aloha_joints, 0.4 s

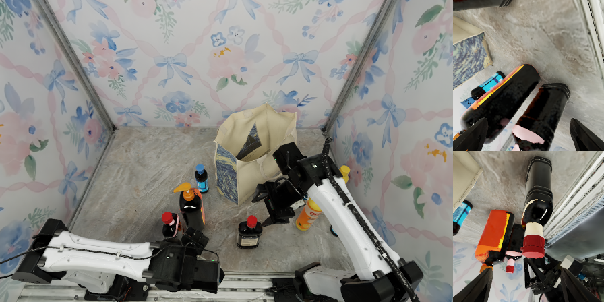R joints 22 73 80 -89 -30 97, 165 -149 240, -7 51 -86, -96 -27 -8, 71. L joints -92 82 67 -73 -37 28, 92 57 156, 59 -5 -81, -69 49 -53, 88. Camera -112 -52 856, 64 1 -77, 1 -100 0
[-1.604, 1.439, 1.171, -1.271, -0.642, 0.488, 0.95, 0.388, 1.274, 1.404, -1.547, -0.519, 1.698, 0.77]

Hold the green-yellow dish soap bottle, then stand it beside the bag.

[-1.366, 1.397, 1.321, -1.003, -0.238, 0.367, 1.00, 0.022, 1.131, 1.065, -1.506, -0.774, 1.789, 0.76]
